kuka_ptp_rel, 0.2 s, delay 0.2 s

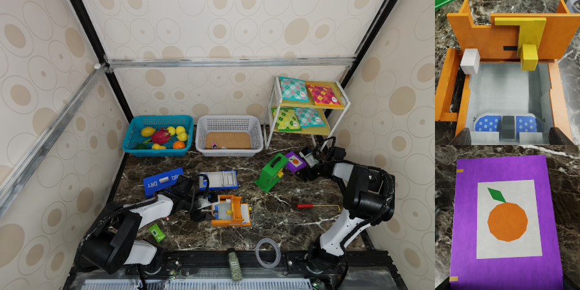R joints -20 105 58 -16 -29 -45, 403 -370 44, 54 31 -78, 52 -85 2, 80. L joints -26 78 27 -9 43 51, 192 83 59, 3 -78 -63, -100 -3 0, 65. Camera -122 65 875, 64 0 -77, 0 -100 0

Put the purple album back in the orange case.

R: PTP_REL {A1 -3.46, A2 -1.86, A3 0.60, A4 -6.90, A5 -1.47, A6 -8.57}
R: GRIP(38.8)
L: GRIP(66.3)
